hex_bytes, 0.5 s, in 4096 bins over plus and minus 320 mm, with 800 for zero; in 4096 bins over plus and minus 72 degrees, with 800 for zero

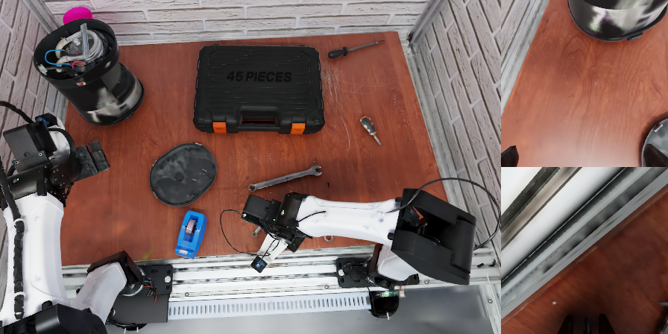R 88 843 126, 0 100 0, -79 0 61, 19. L -396 691 275, -20 83 52, 93 -1 38, 94. Camera 856, 1 94 35, 100 -1 0

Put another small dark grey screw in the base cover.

8028058007FF800802FFF800800800800800800000
